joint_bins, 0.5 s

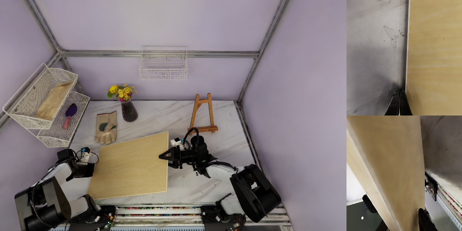R joints 28 80 26 36 -63 87, 202 -20 177, -5 99 -15, -21 -15 -97, 33. L joints 29 72 26 -28 14 25, 210 373 14, 35 -10 -93, 1 -99 11, 0. Camera -120 -61 902, 63 -1 -78, -1 -100 1

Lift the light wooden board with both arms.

147 91 119 101 189 116 93 128 128 129 127 128 128 0
